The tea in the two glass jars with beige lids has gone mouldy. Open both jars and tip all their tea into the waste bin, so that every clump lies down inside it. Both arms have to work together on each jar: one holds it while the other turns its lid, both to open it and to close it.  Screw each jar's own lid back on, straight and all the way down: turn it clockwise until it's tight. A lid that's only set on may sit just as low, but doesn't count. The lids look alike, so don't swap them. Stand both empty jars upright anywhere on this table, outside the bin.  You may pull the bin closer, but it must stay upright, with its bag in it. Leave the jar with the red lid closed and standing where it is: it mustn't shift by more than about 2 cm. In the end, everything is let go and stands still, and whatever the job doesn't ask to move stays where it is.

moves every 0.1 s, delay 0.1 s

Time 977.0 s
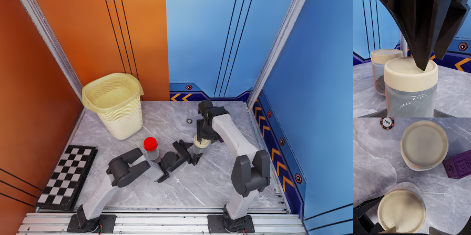C550 R536686368503595531600498496053 L529706371580494560560499420071

R489485519506505503500 L503508492499502503490
R492479514506504503500 L503508492499502502490
R495476507505503502520 L503507493499502502490
R497476501505503501520 L503507492499502502490
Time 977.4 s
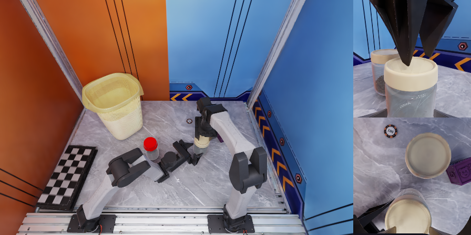C550 R534683372502594535600500494069 L529706371580494560560499420071

R498482489505503501511 L503507492499502502490
R499486479506503500500 L503508493499502502490
R501487472509503500500 L503507493499502502490
R501484475512503500500 L503507493499502502490
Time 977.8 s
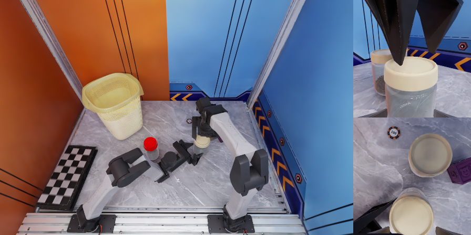C550 R533684366502594535600500495074 L529706371580494560560500420071

R501483487513504501500 L503507492499502502490
R500484493512504501500 L503508492499502502490
R500487495511505501500 L503508493498502502490
R500489493510504501500 L503507493498502502490
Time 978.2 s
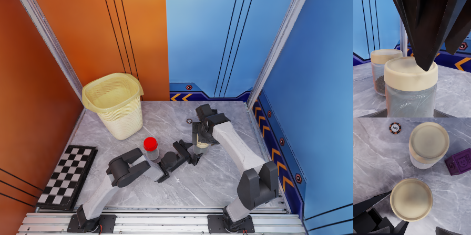C550 R532683361502591541600500495074 L529706371580494560560500420071

R501488493510504501500 L503508493498502502490
R501486496509504501500 L503508493498502502490
R501486496509504501500 L503507493499502502490
R501487495509504501500 L503507493498502502490
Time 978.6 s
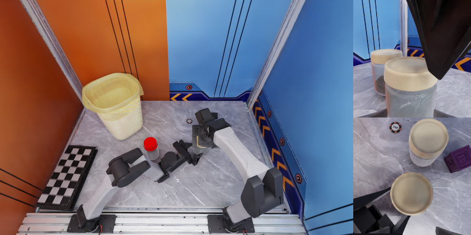C550 R532683359503590544600499495074 L529706371580494560560500420071

R501488493509504501500 L503507493498502502490
R502487496508504501500 L503507493498502502490
R501487500507504502500 L503507493499502502490
R502487502506504502500 L503507493498502502490
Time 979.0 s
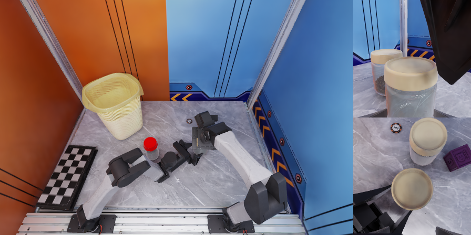C550 R532683357503588547600499495074 L529706371580494560560500420071

R502488501505503501500 L503507493498502502490
R502489500505503501500 L503508492498502502490
R502489500505503501500 L503507493498502502490
R502490500504503501500 L503508493498502502490
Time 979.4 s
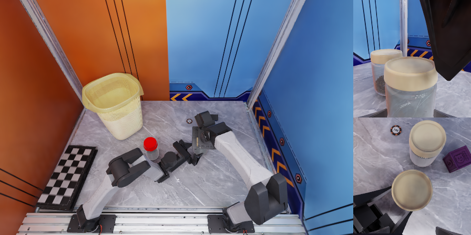C550 R532682357503587549600500494074 L529706371580494560560500420071

R501493500503502501500 L503507492498502502490
R500498500 L503507493498502502490
L503507493499502502490
L503507493498502502490
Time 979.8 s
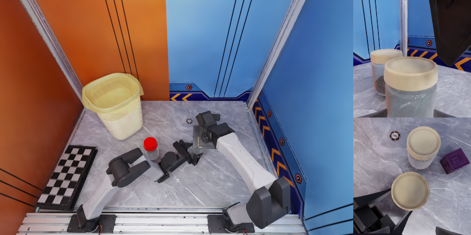C550 R532680357504586551600501492074 L529706371580494560560500420071

L502507493498502502490
R502501499500496500500 L503507493498502502490
R504502497500492500500 L503507493498502502490
R508503494500484500500 L503507493498502502490
R510504493499477500500 L503508492498502502490
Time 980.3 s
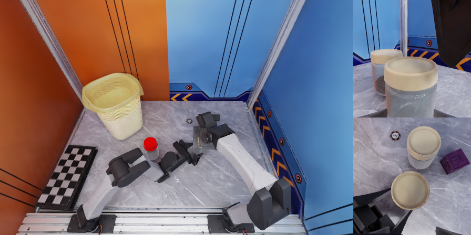C550 R533681356503585552600499496074 L529706371580494560560500420071

R512504494499473500500 L503507493498502502490
R510504496499470500500 L503507493498502502490
R509503500499467501500 L503508493498502502490
R508501503499466501500 L503507493498502502490
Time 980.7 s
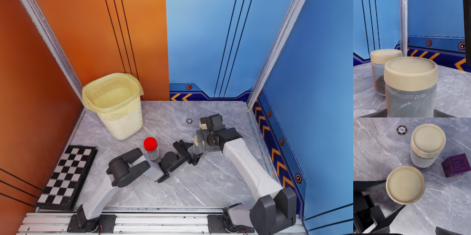C550 R539682354493586550599498517074 L529706371580494560560500420071

R508500506500466502500 L503507492498502502490
R507500506500465502500 L503507493498502502490
R506500508500465502500 L503507493498502502490
R506500510499465501500 L503507493498502502490
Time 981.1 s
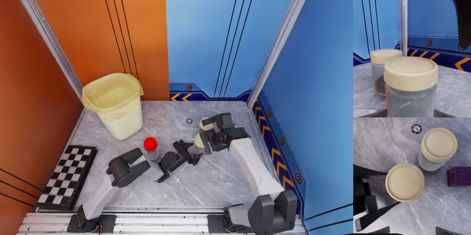C550 R544682356481586548591497542074 L529706371580494560560500420071

R505500510498465501500 L503507493498502502490
R505501508497465501500 L503507493498502502490
R504501506496466502500 L503507493498502502490
R504502506496466502500 L503507493498502502490
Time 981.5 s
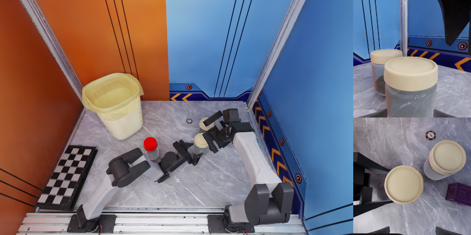C550 R548681361470586541575495566074 L529706371580494560560500420071

R503502506496466502500 L503507493498502502490
R503502506496466502500 L503507493498502502490
R502502506496467502500 L503507493498502502490
R501502506496467503500 L503508492498502502490
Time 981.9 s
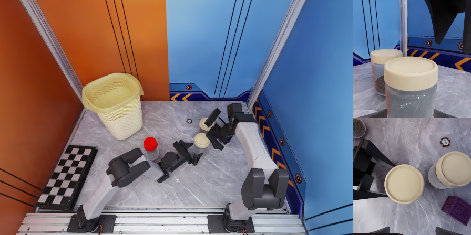C550 R551681366461587531553494584074 L529706371580494560560500420071

R500502505495469503500 L503507493498502502490
R499503505495470504500 L502508493498502502490
R494506502495477504500 L503507493498502502490
R490508498495483504500 L503507493498502502490
